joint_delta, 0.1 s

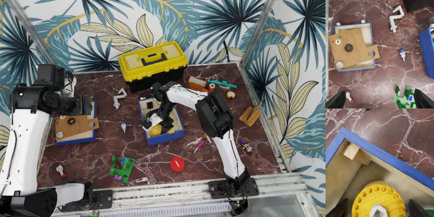R joints 35 128 99 -64 -29 -96, 289 4 46, -33 38 -86, 76 65 -1, 81. L joints -5 73 92 -80 -2 -5, 272 285 298, 46 -1 -89, -1 -100 1, 94. Camera -139 -7 882, 55 -3 -84, -8 -100 -1

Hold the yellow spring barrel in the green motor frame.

R500500504495503500479
